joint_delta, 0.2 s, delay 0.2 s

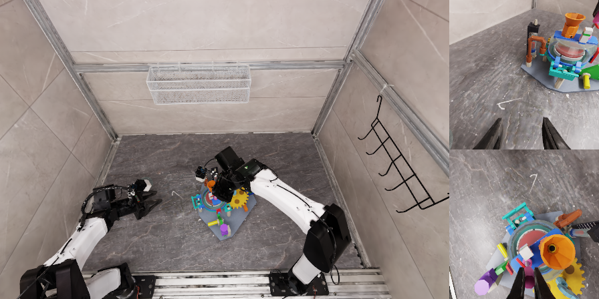R joints 40 94 81 -50 -15 -29, 277 -16 185, 17 49 -86, 95 -32 1, 11. L joints 12 67 29 -13 55 44, 283 221 137, 53 -73 -43, -81 -59 1, 39. Camera -104 -50 896, 64 0 -77, -2 -100 -1

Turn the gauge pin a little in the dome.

R497508512489496492494 L500500500500500500501
